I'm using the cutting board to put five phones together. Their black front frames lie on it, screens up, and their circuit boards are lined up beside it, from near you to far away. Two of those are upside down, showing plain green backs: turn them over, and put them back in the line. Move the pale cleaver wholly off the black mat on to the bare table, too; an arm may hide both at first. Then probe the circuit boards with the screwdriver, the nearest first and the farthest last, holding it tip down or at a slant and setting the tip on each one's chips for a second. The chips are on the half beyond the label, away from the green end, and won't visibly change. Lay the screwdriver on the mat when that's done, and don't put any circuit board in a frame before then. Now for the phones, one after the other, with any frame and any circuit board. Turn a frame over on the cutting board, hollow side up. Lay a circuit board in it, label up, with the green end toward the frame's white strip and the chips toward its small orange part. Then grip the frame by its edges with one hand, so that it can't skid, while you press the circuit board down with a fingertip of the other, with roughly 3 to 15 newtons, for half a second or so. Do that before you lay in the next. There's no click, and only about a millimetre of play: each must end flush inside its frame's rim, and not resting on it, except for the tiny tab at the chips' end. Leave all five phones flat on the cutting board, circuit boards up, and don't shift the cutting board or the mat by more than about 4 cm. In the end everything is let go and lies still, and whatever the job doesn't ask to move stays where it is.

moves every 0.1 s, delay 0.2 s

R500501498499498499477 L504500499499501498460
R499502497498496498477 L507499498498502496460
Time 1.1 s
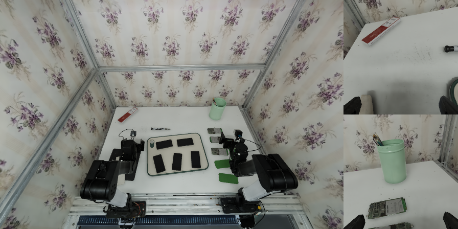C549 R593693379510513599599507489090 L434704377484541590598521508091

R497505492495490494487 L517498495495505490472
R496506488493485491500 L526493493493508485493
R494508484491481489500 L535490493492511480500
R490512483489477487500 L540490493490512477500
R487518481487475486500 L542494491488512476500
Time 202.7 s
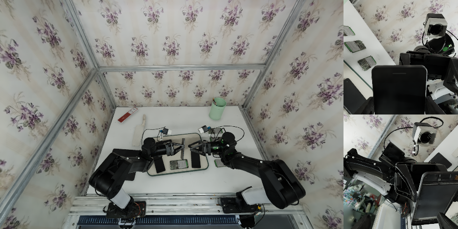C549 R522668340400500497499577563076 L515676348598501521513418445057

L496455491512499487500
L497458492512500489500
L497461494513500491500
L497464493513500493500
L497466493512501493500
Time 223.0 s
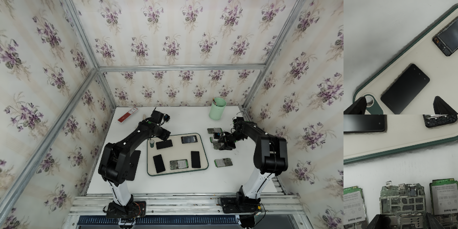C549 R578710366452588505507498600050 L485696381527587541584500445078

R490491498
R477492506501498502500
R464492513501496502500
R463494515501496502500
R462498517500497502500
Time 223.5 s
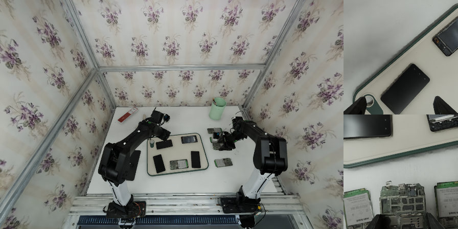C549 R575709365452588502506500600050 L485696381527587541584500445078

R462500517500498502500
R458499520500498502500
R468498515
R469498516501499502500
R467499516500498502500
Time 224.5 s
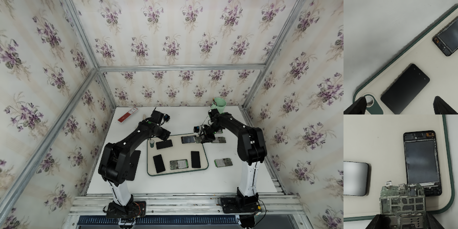C549 R547710379452588497493500600050 L485696381527587541584500445078

R468500510499497502500
R475504504498498502500
R482506503498499501500
R485507502
R485506503
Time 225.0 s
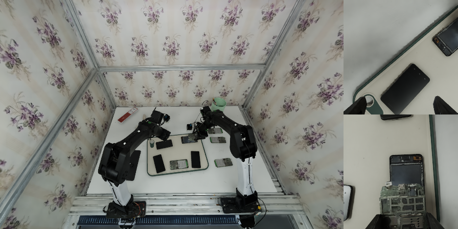C549 R537710384451587497490498600050 L485696381527587541584500445078

R485504503499499502500
R486503503
R489504502
R491506500
R492506500
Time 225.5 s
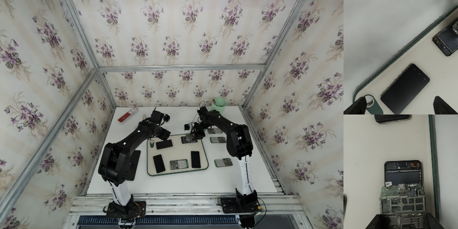C549 R533714386452587495490500599050 L485696381527587541584500445078

R492504501
R493503499
R493503498
R493502498
R493502498
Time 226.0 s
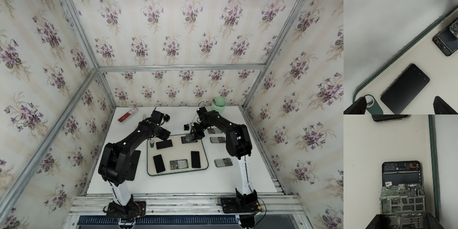C549 R533715386452587495490500599050 L485696381527587541584500445078

R494502498
R494502497
R496502497
R497501497
R499501498
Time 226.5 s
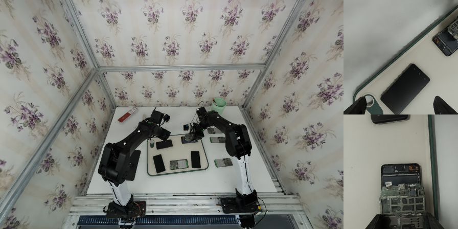C549 R532715386451587496489499599050 L485696381527587541584500445078

hold
hold
hold
hold
hold
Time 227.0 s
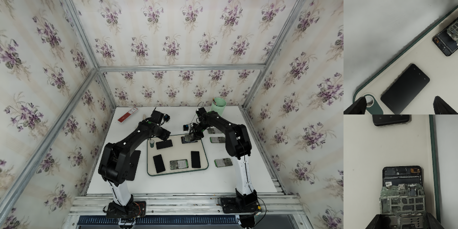C549 R531715386450586495489500599050 L485696381527587541584500445078

R495503499
R491505499
R489507499
R490505499
R492504500
R493503501
R493504501
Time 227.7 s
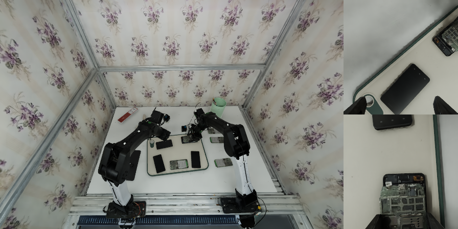C549 R528717385450586494489500599050 L485696381527587541584500445078

R492505500
R492505500
R495503500
R497501501
hold
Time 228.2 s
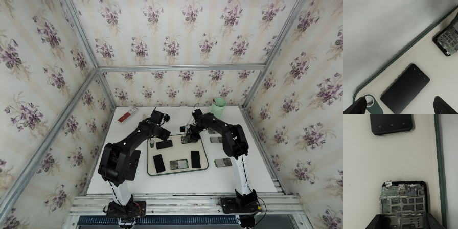C549 R525719385450586494489500599050 L485696381527587541584500445078

hold
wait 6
R500500502
R501500502
hold
hold
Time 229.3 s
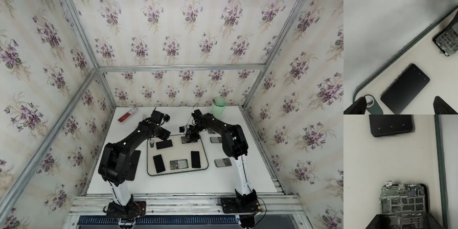C549 R525719385450586494489500599050 L485696381527587541584500445078

hold
hold
hold
hold
R499499501
hold
hold
R500499501
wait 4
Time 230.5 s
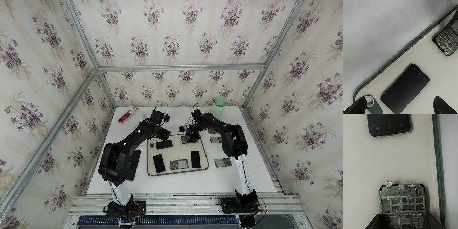C549 R525719385450586495489500599050 L485696381527587541584500445078

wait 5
R500500500500500500519
R500500500500500500519
R500500500500500500512
hold
hold
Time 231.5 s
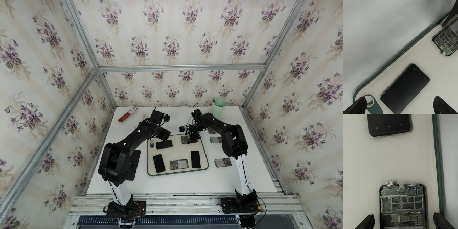C549 R525719385450586495489500599068 L485696381527587541584500445078

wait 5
R504494500499500503508 L507503501498500499495
R508488501499500506508 L515506502496501497495
R515487501498500511505 L529511504493502495492
R521488501498499515500 L539513505490503492492
R525489501498499518500 L544514504489503490492
R523489499498498519500 L545514502488503489492
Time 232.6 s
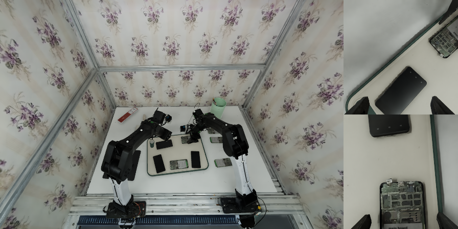C549 R528718386445583494490501600076 L491700383530588536582495443068

R517487499500497519500 L545514501487502489492
R514487498500497519500 L546514501487502489492
R509490495500497515500 L535510500489501491492
R506493494499497512500 L535511498489502491492
R503496492498497509500 L536511499488502491492
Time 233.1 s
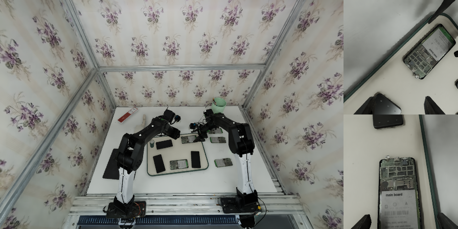C549 R537716388431572493491501600076 L508707385542588523578479441053

R502497492498498508500 L540512501488502490492
R503499493497498506500 L534511498489502492492
R504500493497499505500 L528510495489502493492
R503501493497499504500 L524507496490501494492
R502500494497500503500 L522506498491501494492
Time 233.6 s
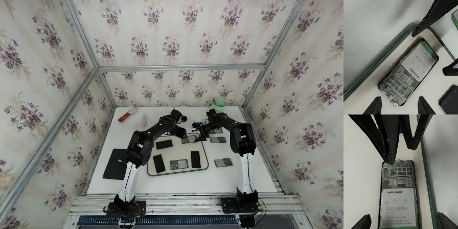C549 R538715388427568492489499599076 L520711386550586513574467441040

R502500494497500503500 L515505497493501496492
R502500494497500503500 L509504495494501498492
R502501494497500502500 L505502495495500499492
R501506495 L504500496496500499492
R500509497 L503500496497500499492
